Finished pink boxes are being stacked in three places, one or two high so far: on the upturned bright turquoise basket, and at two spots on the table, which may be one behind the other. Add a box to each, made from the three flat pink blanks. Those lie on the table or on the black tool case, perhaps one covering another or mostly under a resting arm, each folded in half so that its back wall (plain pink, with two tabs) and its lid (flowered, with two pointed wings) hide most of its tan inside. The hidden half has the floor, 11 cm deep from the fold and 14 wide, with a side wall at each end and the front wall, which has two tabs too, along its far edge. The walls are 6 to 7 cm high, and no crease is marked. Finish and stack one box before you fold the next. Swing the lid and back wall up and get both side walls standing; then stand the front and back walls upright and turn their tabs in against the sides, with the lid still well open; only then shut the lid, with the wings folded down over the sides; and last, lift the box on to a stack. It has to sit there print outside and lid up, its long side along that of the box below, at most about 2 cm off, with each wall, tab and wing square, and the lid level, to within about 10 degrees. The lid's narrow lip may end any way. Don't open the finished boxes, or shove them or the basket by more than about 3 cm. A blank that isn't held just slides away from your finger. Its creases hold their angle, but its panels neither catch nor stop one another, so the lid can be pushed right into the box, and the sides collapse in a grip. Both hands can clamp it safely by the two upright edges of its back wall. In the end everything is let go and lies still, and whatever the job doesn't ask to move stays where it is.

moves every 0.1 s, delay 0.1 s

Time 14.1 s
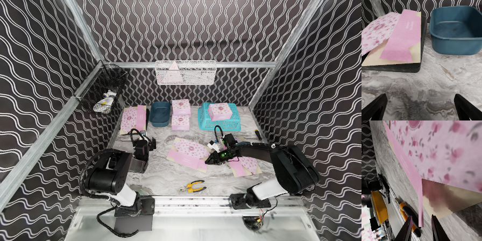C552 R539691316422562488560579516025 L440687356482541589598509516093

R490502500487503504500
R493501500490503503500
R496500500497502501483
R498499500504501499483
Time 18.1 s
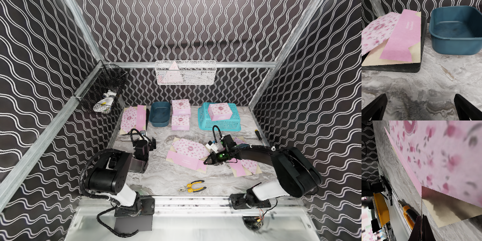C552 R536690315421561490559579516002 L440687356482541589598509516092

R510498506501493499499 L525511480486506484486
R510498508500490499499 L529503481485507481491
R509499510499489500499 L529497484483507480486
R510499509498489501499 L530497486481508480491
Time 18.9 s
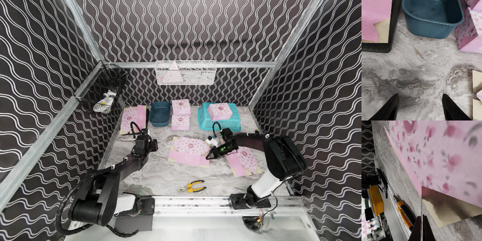C552 R540689323424562481557578527002 L454685349509565575598481504058

R509499507498489501499 L531496481480508479487
R509499507498489501499 L531494482480508479491
R508499508499488501499 L530492483481508479487
R508499509499488501499 L529493483481508478491
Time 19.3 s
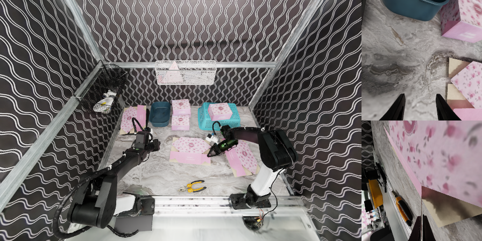C552 R543689327426562473554578531002 L462684345528574561593464501042

R508499510500488501499 L528495482480508478486
R508499511500489501499 L528497482479508479491
R508499511500489502499 L529495482479508479487
R508499512500489502499 L529493483480508479491
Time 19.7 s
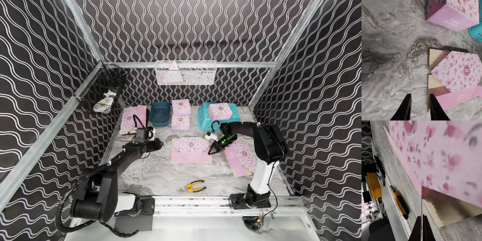C552 R545689330430562466552578535002 L470682342546577545585448502025

R505500509500491502499 L521494486485505484495
R504500508501492502499 L519494487486505485492
R504500508501493502499 L517493488487504486492
R503500509501493502499 L517492491488504486500
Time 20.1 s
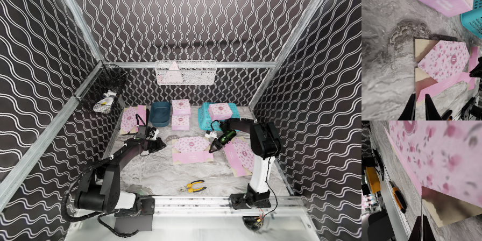C552 R547689333433562460549578538002 L476681338559575531577437505012

R502501509501495503499 L513493492490503488500
R501502509501495503499 L511494493491503489491
R501503511502495503499 L510494495491503490491
R500503513502495503499 L510494496491503489500
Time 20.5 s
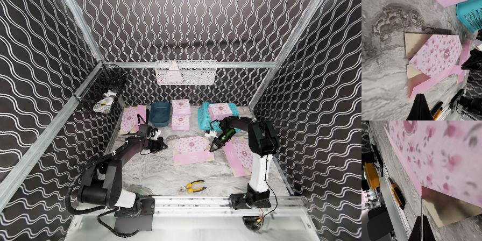C552 R548689334435562456548578540002 L480681337566571523572431508001

R499504514502495503499 L510494497491503489500
R499504515503496503499 L509495496491503489500
R499504513503497503499 L507494496493503492500
R499504511504498503499 L504494496495502494500
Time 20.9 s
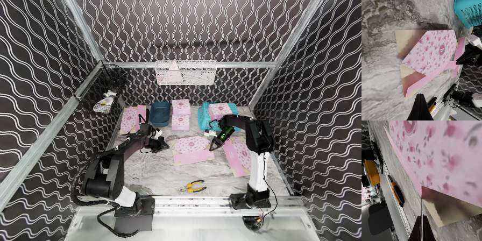C552 R548689336437561452546579541002 L482681337572568516567426512000

R499504510504499504499 L503494497497501496500
R499504510504499504499 L502494497498501496500
R498504510504499503499 L501495498498501497500
R498504510503500503499 L501495499498501498500
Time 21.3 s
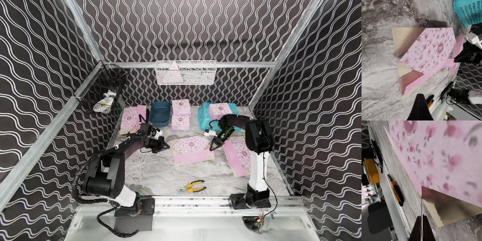C552 R548689336437561452545579541002 L483680336574566514565425513000

R498503509503500503499 L501497499
R498503508503501503499
R498502507503501502499 L500502498
R498502507503501502499 L500502499
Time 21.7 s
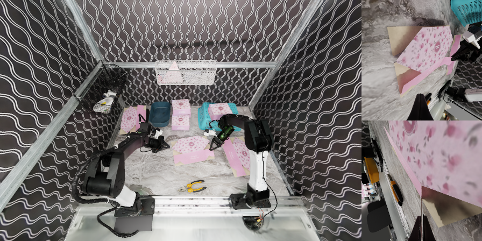C552 R548690337437561451544579542002 L483679336575565513564424514000

R498501506503501501499
R498501506502501501499
R498501505
R498501505
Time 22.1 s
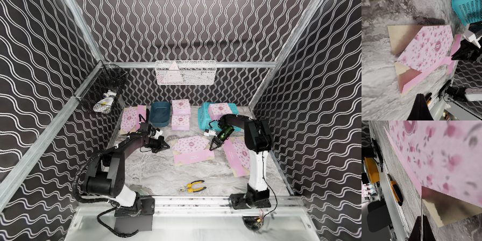C552 R548690337437560451544580542002 L483679336575565512564424514000

R498500505502501501499
R498500505
R498499505 L506509505501499498500
R499498505501500500499 L512518510501499496500
R498499506 L516529510501499494500
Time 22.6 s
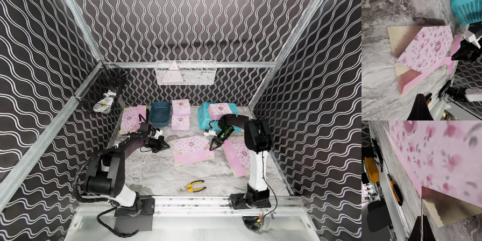C552 R548690337437561451543579542002 L483680337575565513563424513000

R498499506 L519534506501499493500
R498500504 L517535503502499493500
R498500502 L514533504503499494500
R498498503509500502499 L511526504504499495500
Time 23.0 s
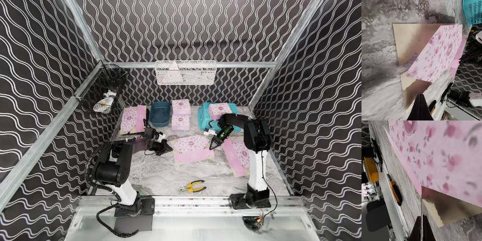C552 R548690338437561451543579543002 L487692337578562512560421515000

R498497504517500504499 L509520501504499496500
R499494501524500506499 L507511500504499497500
R499492498529500507499 L506506500503499498500
R499492497531500507499 L505503500
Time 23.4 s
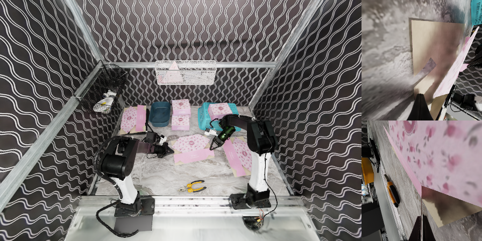C552 R549689337436564458541575552002 L489699337579560514558420514000

R499492496532500507499 L504502498
R499492496532500507499 L503503496
R499493496531500507499 L503503495
R499493495531500507499 L502503495
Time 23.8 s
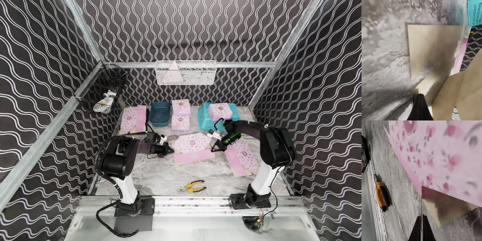C552 R549686333432570478538559571002 L489699338580559515557419512000

R499494495531499507499 L502503495
R500494494531499506499 L502502496
R500494494531499506499 L501501498
R500495493531499506499
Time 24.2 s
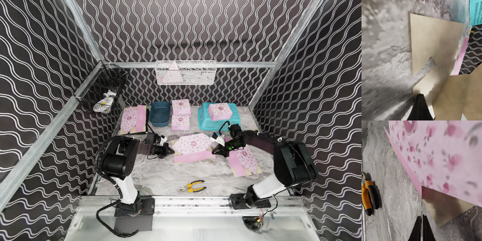C552 R550685329428569498535539585002 L490700336580559515557419513000

R501495491531499506499
R501496490530499506499
R502497489530499506499
R502499489521499505499 L496486503
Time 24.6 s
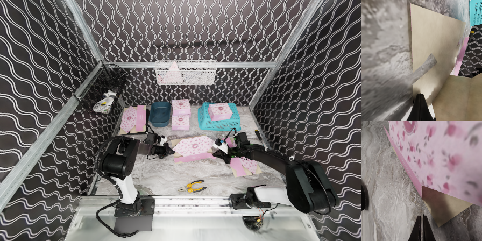C552 R551685325424563519534514593002 L490699337580558515557419513000

R501502489512499503499 L492472507
R500502490505499502499 L492468509
R499502489 L500457514504502498500
R499502487 L509454513504502496500
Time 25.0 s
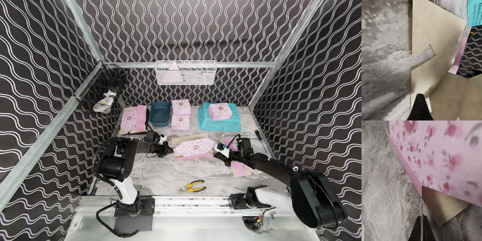C552 R551686325423558529535500594002 L489695338580559514557419515000

R499502487 L515451512503503494500
R499502485497498501499 L514457509502502495500
R499503484496497501499 L516455510502502494500
R499503484496497501499 L517453510502502494500
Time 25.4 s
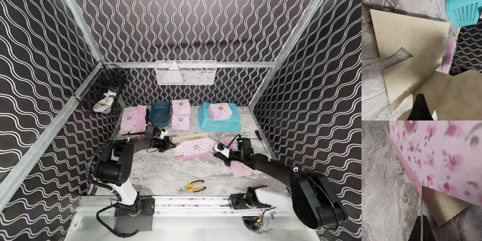C552 R552685326424557531536497593002 L492685341582555514554417512000

R498503484496497502499 L519448513502502494500
R498504486495497502499 L516453511503502495500
R498503488496497502499 L522456505503504493500
R497503491496497501499 L528461497502506492500
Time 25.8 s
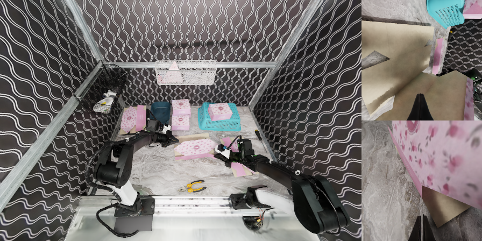C552 R552685324424557531536497593002 L498675345585551512550414510000

R498503493497498501499 L536460495502509491500
R498502495 L530462497503507492500
R499501497 L524468488503507494500
L519477476503506496500
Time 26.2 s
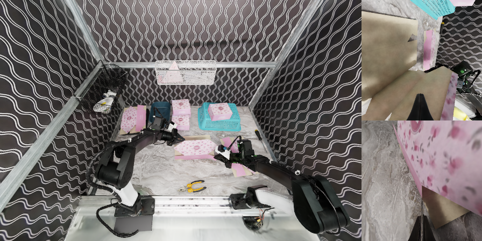C552 R552686322423557528535500594002 L508668342589546505545411508000

L516481475503505498500
L514478467504504498500
L511476466504502498500
L507478467504500499500
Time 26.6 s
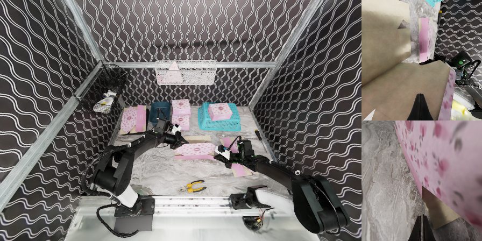C552 R552686322423557528534501594002 L513665333590544499544410506000

L506480473504498499500
L505482487505498499500
L504483496506498498500
L498488514506496500500
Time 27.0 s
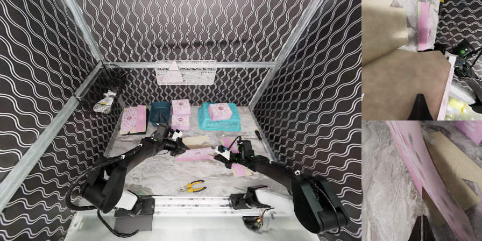C552 R552686322423558528535501594002 L514663323589545497545411507000

L492494525506494503500
R499494498502500492499 L488496536506493506500
R499489495504500484499 L486498544505492508500
R497482496505500480499 L484509544504491512500
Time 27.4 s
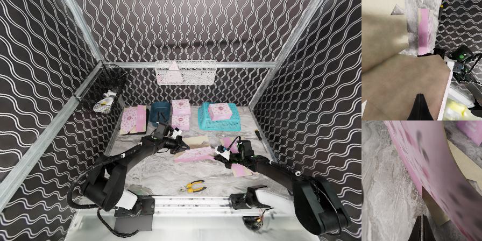C552 R551685321424559527533499594002 L513663328589547501546412508000

R498480501504503479499 L483520539503491515500
R499481502501505479499 L481529536501491517500
R503489503499506484499 L484521527502493513500
R502492503498506489499 L489523520502495515500
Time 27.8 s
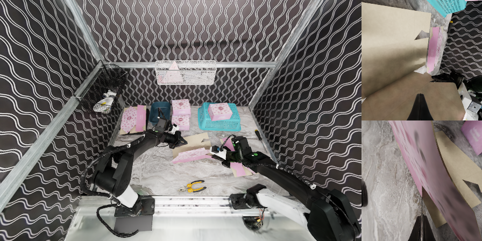C552 R546678320434570529528487595002 L510670338582556506555418513000

R499493504498506494499 L495525513502496518500
R500500507497505503499 L498532511501496522500
R501507509495504512499 L500538508500496524500
R509519509494503520499 L499525506501497518500
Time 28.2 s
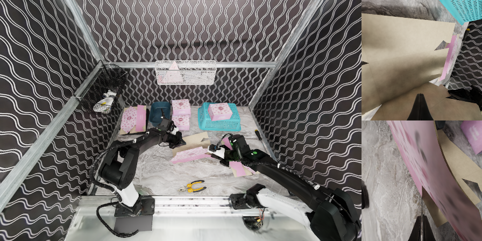C552 R545676320437572530530487595002 L509679341572569508567427516000

R513524509494501525499 L499509507502497512500
R513519506496499527499 L497497509503497507500
R511511505499497528499 L497493510504497505500
R509502505502496528499 L497494508503498504500
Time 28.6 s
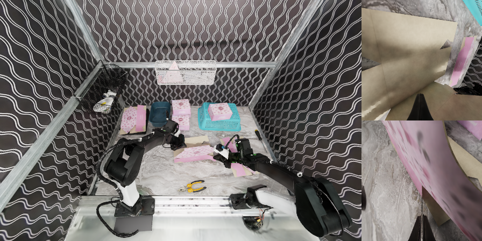C552 R551686322424559526537507593002 L510685340565576508574435517000

R508500505502497528499 L498495506503498503500
R507502504504497520499 L498494506502499502500
R505504502505497512499 L499494507503499502500
R501503500507497498499 L501504505502499502500
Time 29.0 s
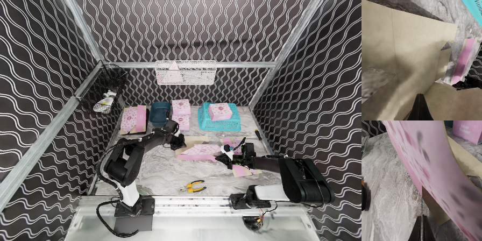C552 R554689322412540525534518592002 L509685341563577509575436517000

R499503498507498487499 L504517501
R498500499506499480499 L504529498
R498499500503500479499 L503536496
R500500502500502481499 L500537496
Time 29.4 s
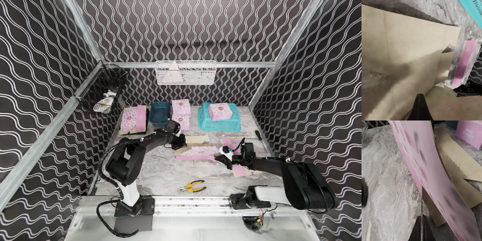C552 R553688322415546525532507595002 L511687341562577510576437516000

R502503502498503485499 L500527499
R502501502497504490499 L500519499
R502499503496504494499 L500516498
R501497505496504495499 L499517496
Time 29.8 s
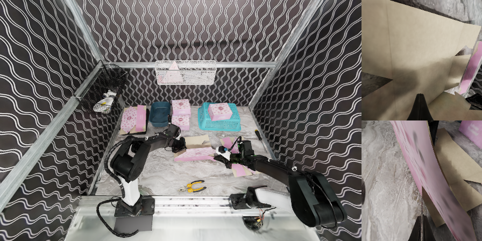C552 R551687321420555525531501595002 L511695341562578510576437517000

R500496506496504497499 L498518495
R501496505497504498499 L498515496
R501497504498503499499 L498514496
R502497504498503499499 L498514496
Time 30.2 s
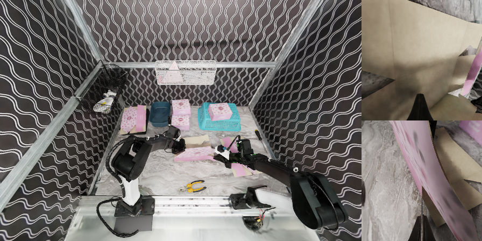C552 R551686322422558525532502595002 L511697340562578511576437516000

R502497504498503499499 L497516494
R502497504498503499499 L496515494
R502497504499503499499 L497512495
R501498504 L498509496
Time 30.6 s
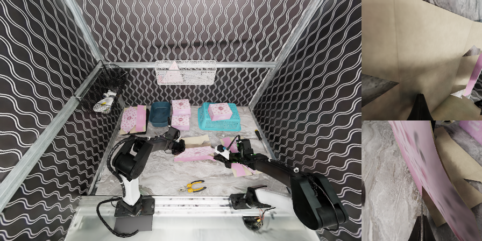C552 R551686322423558525532503595002 L510699340562577511576437516000

R501498504 L498508496
R500498504 L498509496
R500498503 L497509495
R500498503 L498508496
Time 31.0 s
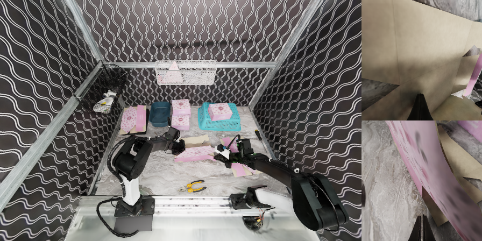C552 R551686322423559525534504594002 L510700340563577512575436516000

R500499503 L498507496
R500499503 L497507495
R500499503 L497507495
R500497502507500502499 L497507495
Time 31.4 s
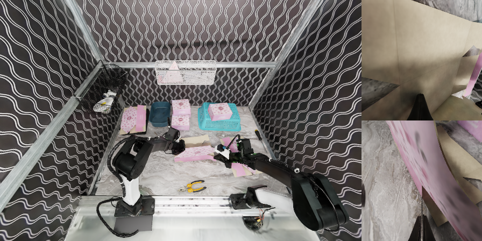C552 R551686322424559525534504594002 L511700340563576513575436515000

R499496502513500502499 L497507495
R500496499519499503499 L497506495
R499496496522499504499 L497506495
R499499496517499504499 L496506495
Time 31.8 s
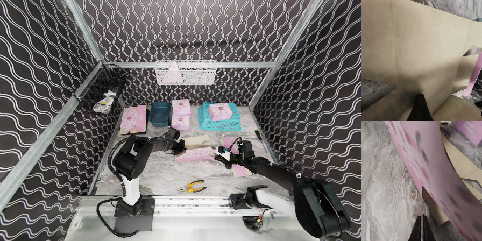C552 R552686321424556531535496594002 L511700340564576513575435515000

R499501495512499503499 L496506495498500502500
R498500498507498502521 L496506495498500502500
R498499498505498501521 L496506495498500502500
R497498498504497502515 L496505495498500502500
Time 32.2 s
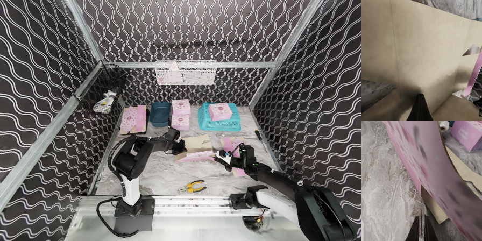C552 R553687320424553538537487592014 L511700340564576512574435515000

R497498496503497502500 L496506495498500502500
R496498495503496502500 L496505495497500502500
R496498494502496503500 L496506495497500502500
R507495485502496503500 L496506495497500502500
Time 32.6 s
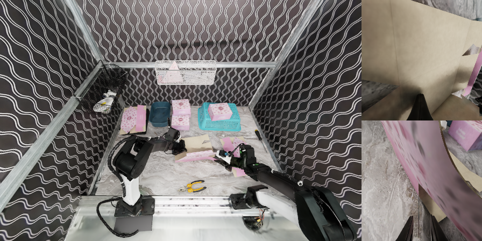C552 R553688321425553539537486592022 L511700340564576512574435515000

R518493476502496503500 L496505495498500502500
R517493476501496502500 L496505495498500502500
R519492476498495502500 L496506495498500502500
R520491475494493502500 L496506495497500502500
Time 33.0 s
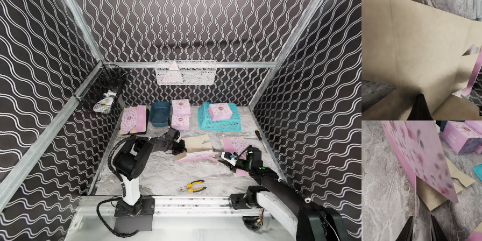C552 R559684318425550544539479590022 L511700340564576512574435515000

R527491488488499502500 L496506495497500503500
R524489498485501502500 L496506495497500503500
R519494498480503502500 L496505495498500502500
R517497496478506502500 L496505496
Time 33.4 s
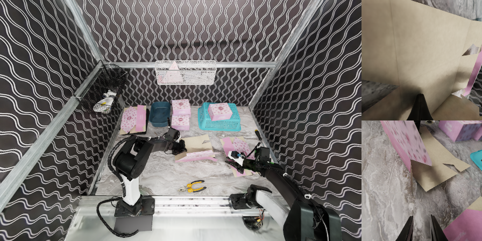C552 R569684318428556541543489590022 L511700340564576512574434515000

R515497502478508501500 L496505496498500502500
R514497510478510500500 L496506495497500503500
R509501517477512499505 L496506495497500503500
R506502521476514499505 L496505495498500502500
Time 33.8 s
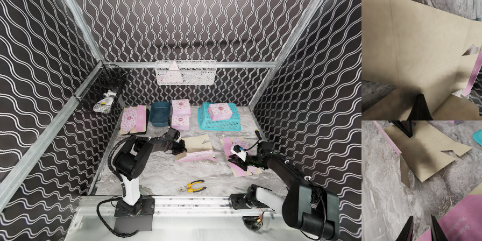C552 R574684320431563535549506587022 L511700340564576512574434515000

R503503522475515499505 L497505496
R502504523475516498500 L496505496498500502500
R502504523475517498500 L496506495497500503500
R501504523476518497500 L496506495497500503500
